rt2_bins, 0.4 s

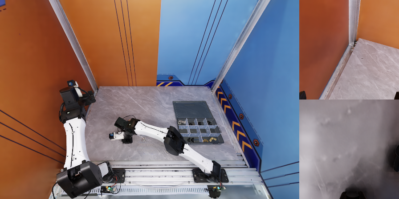R 220 236 15, -2 36 -93, 99 15 4, 15. L 359 455 338, 84 34 -43, 38 -93 -1, 95. Camera -123 56 875, 65 0 -76, 0 -100 0

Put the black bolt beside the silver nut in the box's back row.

0 130 87 173 114 130 125 255 128 128 128 128 128 128 2
